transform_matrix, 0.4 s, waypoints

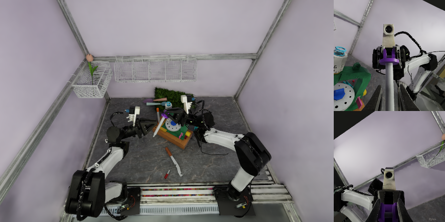R 299 52 370, 7 92 39, 86 14 -49, 22. L 266 115 332, 23 -95 19, -87 -11 48, 23. Camera -113 59 888, 63 -1 -78, -2 -100 0
right matrix: 0.499 0.864 0.072 0.299 -0.368 0.136 0.920 0.052 0.785 -0.485 0.386 0.370; gripper: 0.022
left matrix: 0.436 -0.870 0.231 0.266 0.277 -0.114 -0.954 0.115 0.856 0.480 0.191 0.332; gripper: 0.023

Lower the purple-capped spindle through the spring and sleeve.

right matrix: 0.497 0.865 0.071 0.299 -0.369 0.136 0.920 0.052 0.785 -0.484 0.386 0.371; gripper: 0.000
left matrix: 0.444 -0.864 0.235 0.262 0.272 -0.120 -0.955 0.122 0.854 0.488 0.181 0.322
